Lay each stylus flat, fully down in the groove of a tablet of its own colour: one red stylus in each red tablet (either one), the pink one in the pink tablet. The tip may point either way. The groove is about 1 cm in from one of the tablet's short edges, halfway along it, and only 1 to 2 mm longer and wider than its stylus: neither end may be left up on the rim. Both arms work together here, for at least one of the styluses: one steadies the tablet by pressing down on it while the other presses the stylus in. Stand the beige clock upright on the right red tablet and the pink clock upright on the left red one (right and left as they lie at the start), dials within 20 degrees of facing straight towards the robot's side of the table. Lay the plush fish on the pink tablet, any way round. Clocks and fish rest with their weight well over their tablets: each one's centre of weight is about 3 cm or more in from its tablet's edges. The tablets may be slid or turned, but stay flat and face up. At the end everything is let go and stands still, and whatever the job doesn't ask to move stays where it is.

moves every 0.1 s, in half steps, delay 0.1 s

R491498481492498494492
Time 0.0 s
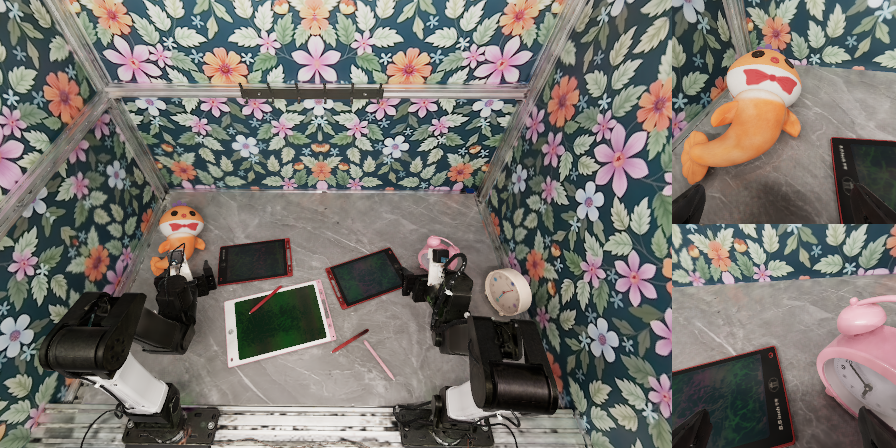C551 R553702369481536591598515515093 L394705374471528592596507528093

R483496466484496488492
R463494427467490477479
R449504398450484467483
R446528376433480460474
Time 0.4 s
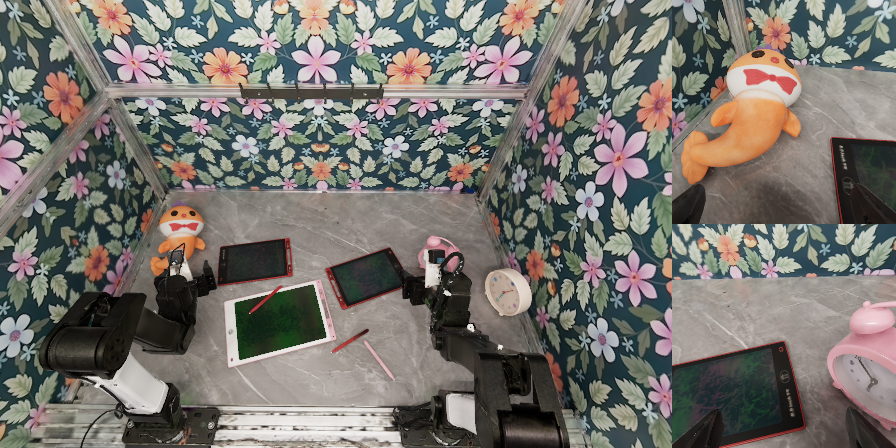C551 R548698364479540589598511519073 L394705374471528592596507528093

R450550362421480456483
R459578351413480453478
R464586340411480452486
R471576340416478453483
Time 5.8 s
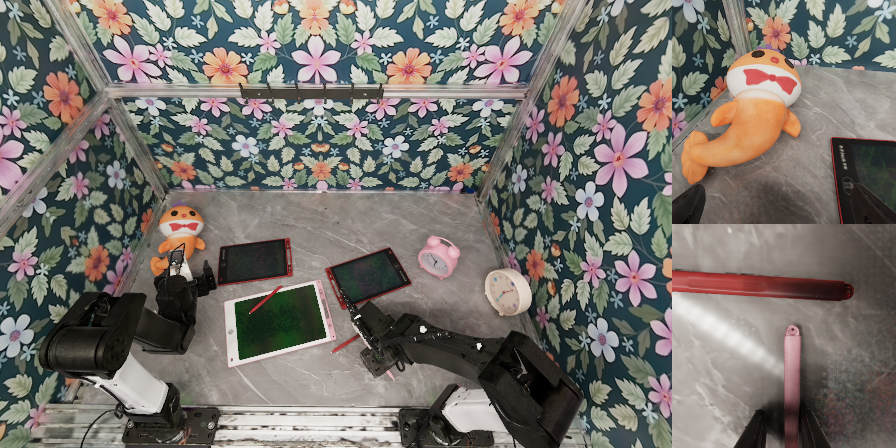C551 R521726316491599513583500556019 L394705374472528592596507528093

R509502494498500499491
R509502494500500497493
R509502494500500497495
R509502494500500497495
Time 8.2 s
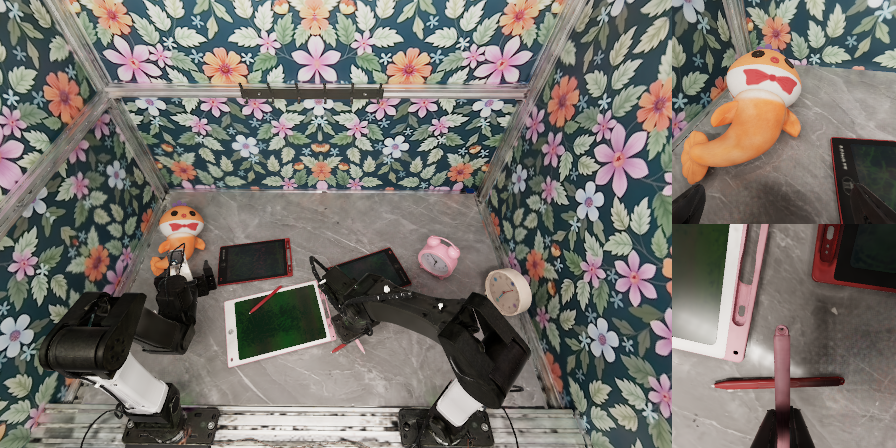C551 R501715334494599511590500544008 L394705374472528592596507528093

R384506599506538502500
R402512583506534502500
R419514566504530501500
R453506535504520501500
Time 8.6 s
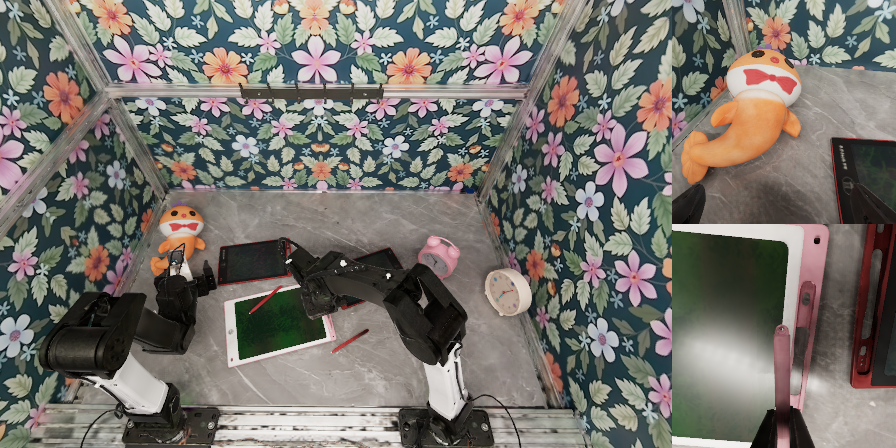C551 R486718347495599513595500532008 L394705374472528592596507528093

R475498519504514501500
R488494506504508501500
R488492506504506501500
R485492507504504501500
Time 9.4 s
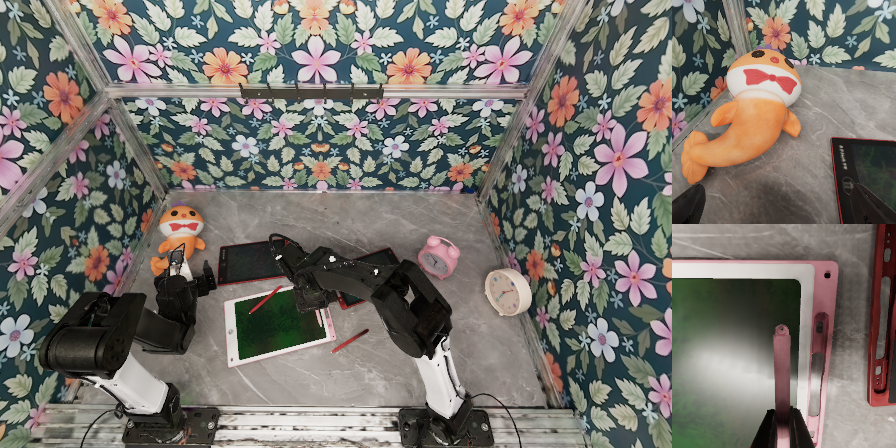C551 R482718350496599515597500525008 L394705374472528592596507528093

R499502502
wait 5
R508504503
R515506506
R524512507
R530518506
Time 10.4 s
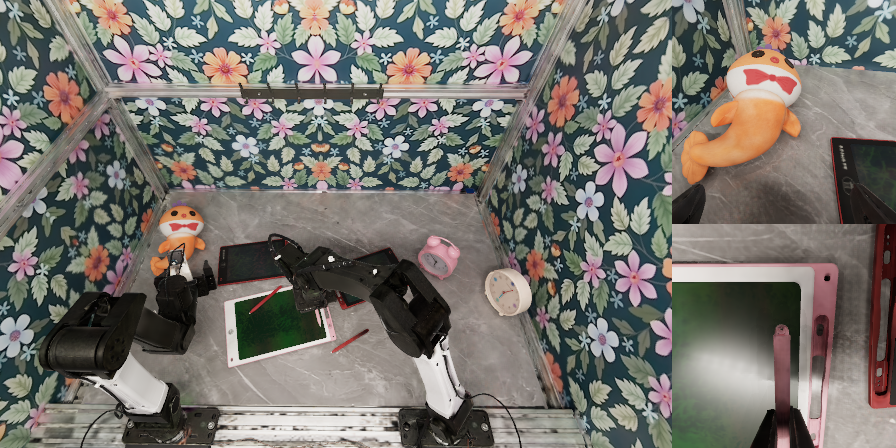C551 R482718350497599515597499525008 L394705374472528592596507528093

R528514505
R521510508
R516508509
R515508506
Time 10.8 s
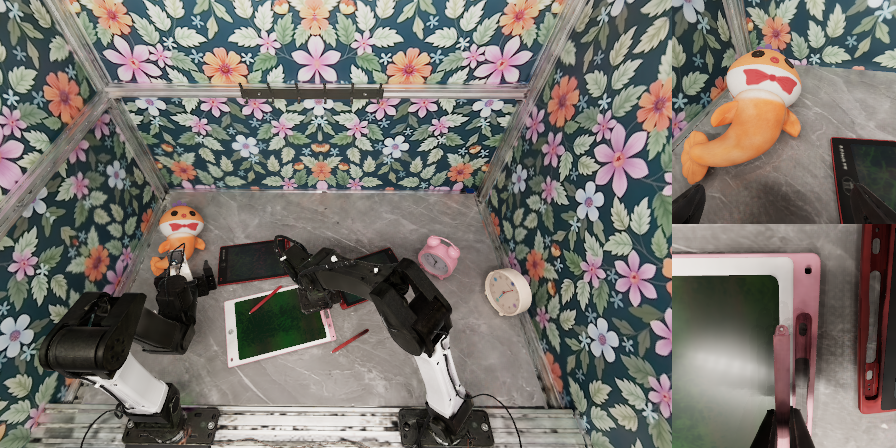C551 R485721351499599514597498524008 L394705374472528592596507528093

R515508506
R513508506
R511504505
R509504504
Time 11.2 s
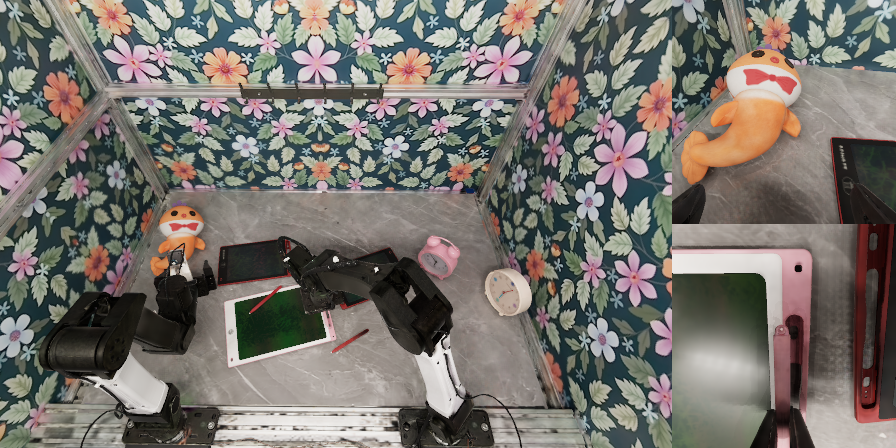C551 R487723351499599514597498524008 L394705374472528592596507528093

R509506504
R508504503
R508504503
R508502503
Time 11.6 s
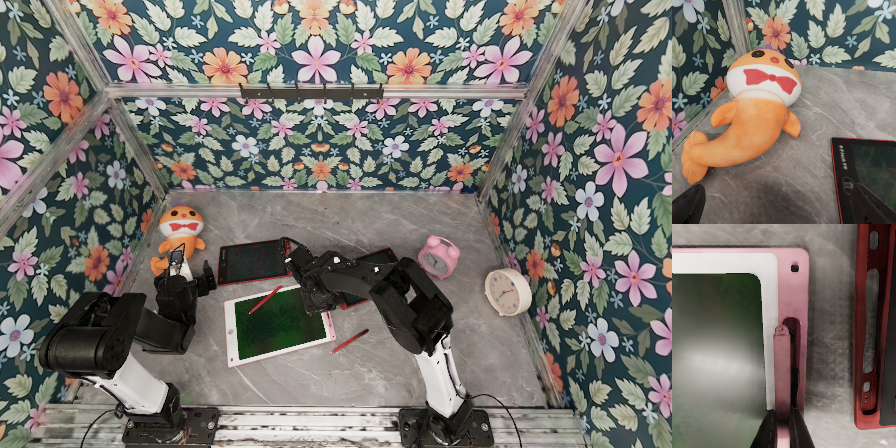C551 R487724351498599514597498524008 L394705374472528592596507528093

R508500503
R508500503
R509500501
R504498501
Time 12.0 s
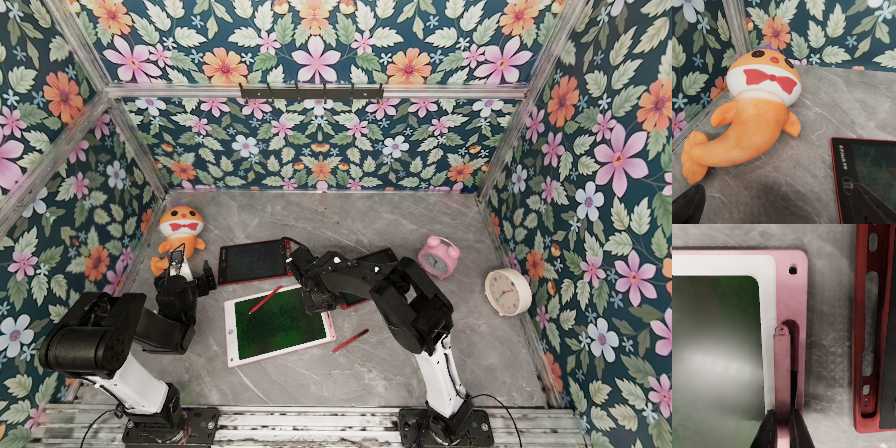C551 R488725351498599514597498525008 L394705374472528592596507528093

R500496500
R500496500
R500496500
R500496500
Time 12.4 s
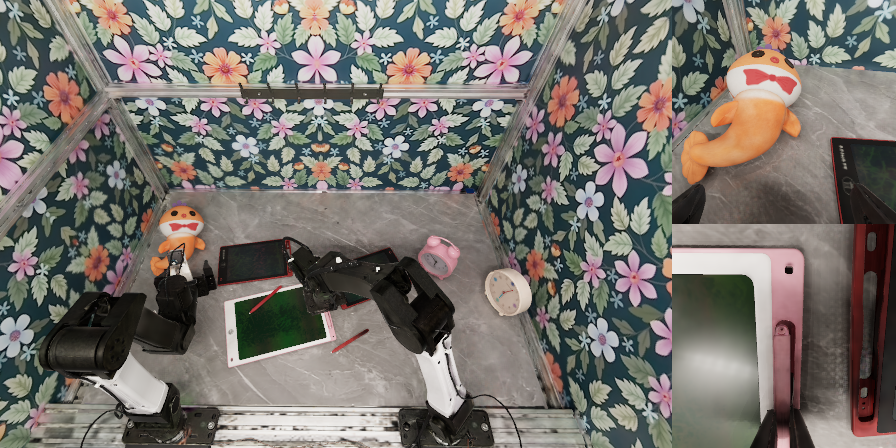C551 R488725352497599514597499525008 L394705374472528592596507528093

R500496500
R500496500
R500496500
R500496500
R498496499
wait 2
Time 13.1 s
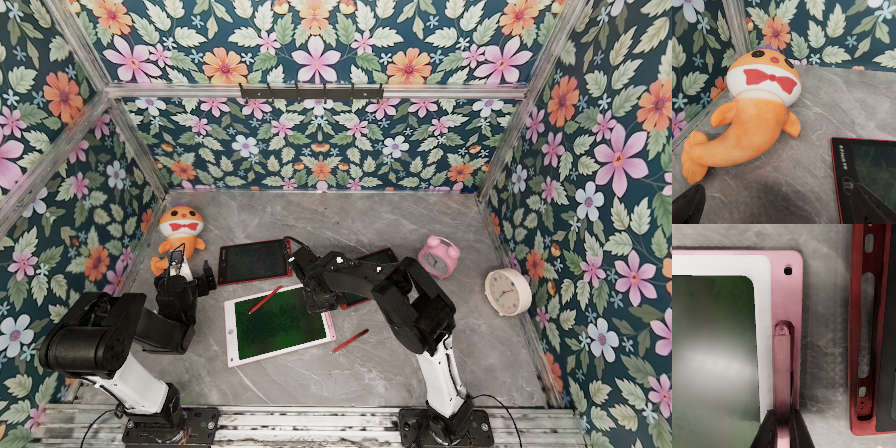C551 R488725352497599515597499525008 L394705374472528592596507528093

hold
hold
R500500500
hold
hold
R499500502500502500500
hold
hold
R498500503
R498500503
R498500503
R498500503
R498500503
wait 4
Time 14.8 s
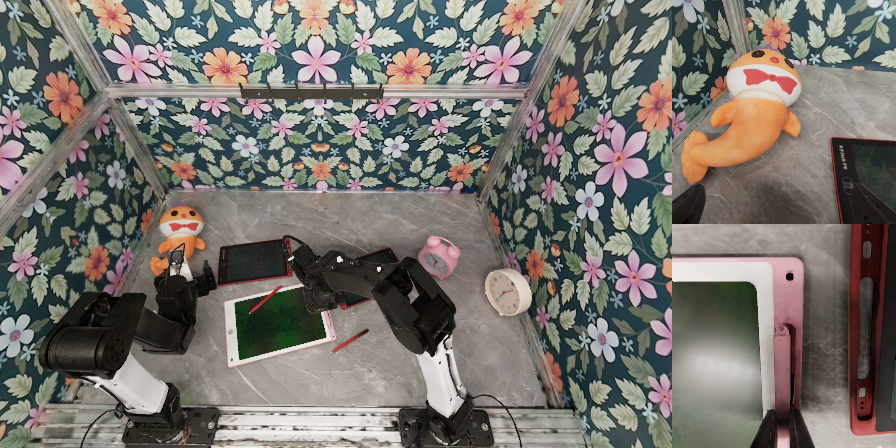C551 R488724352497599515597500525008 L394705374472528592596507527093

R502504501
R501504498
R501504498
R503504500
R503502500
R504500498
R504500498
R503498500
R504498498
R506496499
R506496499
R506496499
R503496500
R503496500
R503496500
R503496500
R501496498
R500496500
R500496500
R500496500
R500496500
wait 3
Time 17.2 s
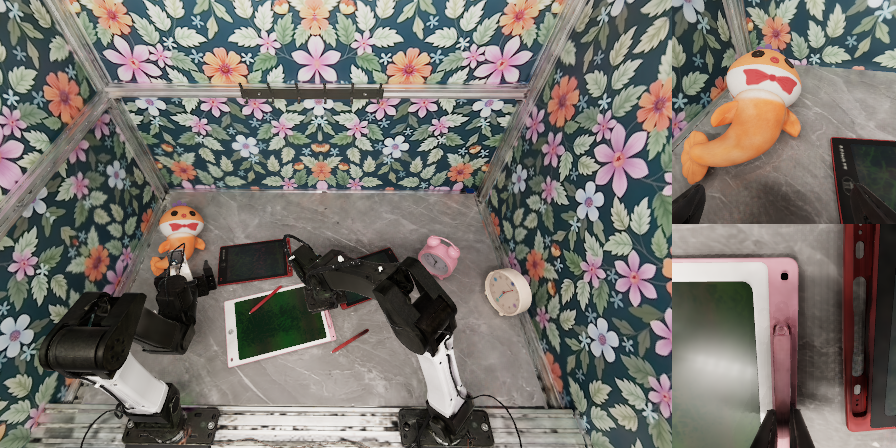C551 R488723352497599515597500524008 L394705374472528592596507527093

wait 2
R501502498
R501504498
R500506497
R500508497
R501508498
R502510497
R501508496
R500508497
R498506499
R498506499
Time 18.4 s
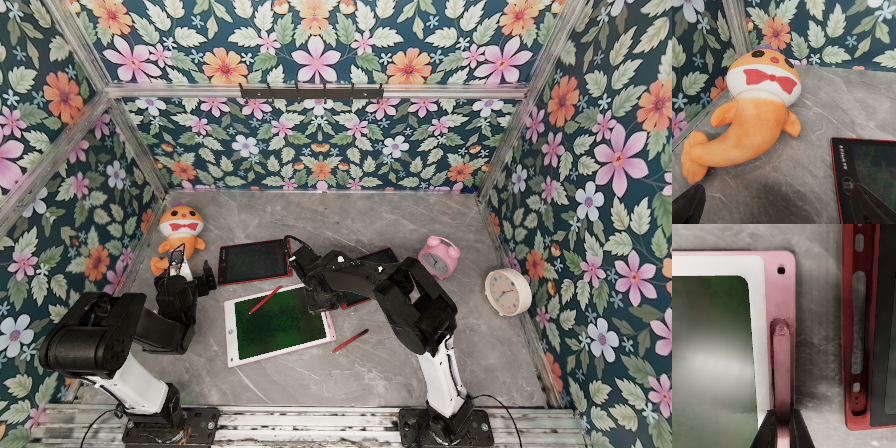C551 R489724352497599514597499524008 L394705374472528592596507527093

R498506499
R499504502
R499504502
R499504502
R499504502
R500504500
R501504498
R501504498
R501504498
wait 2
R500504500500500500514
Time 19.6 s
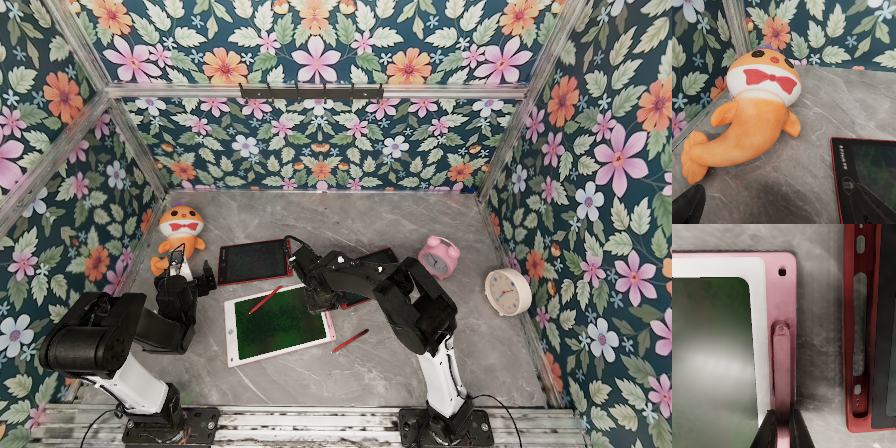C551 R488724352497599515597500524008 L394705374472528592596507527093

R500504500500500500510
R503504500500500500506
R501502498
hold
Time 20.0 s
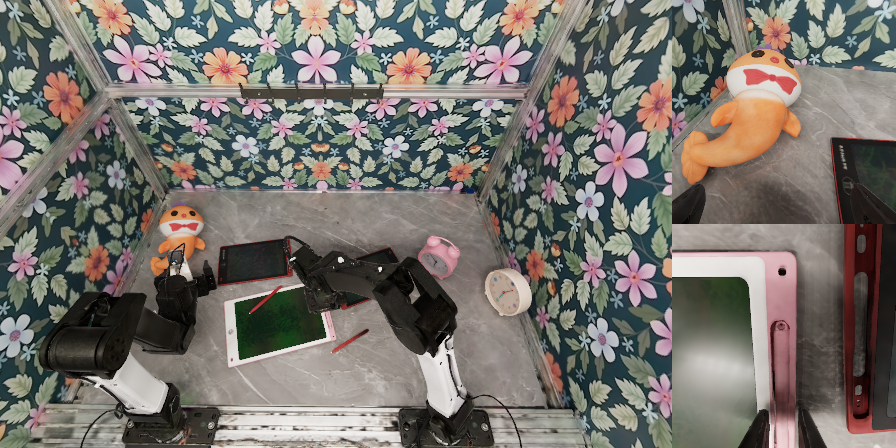C551 R488725352497599515597500524018 L394705374472528592596507527093

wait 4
R499492502
R499486502
R501482496
R502478487
R504480481502500501482
R507482473502500501482
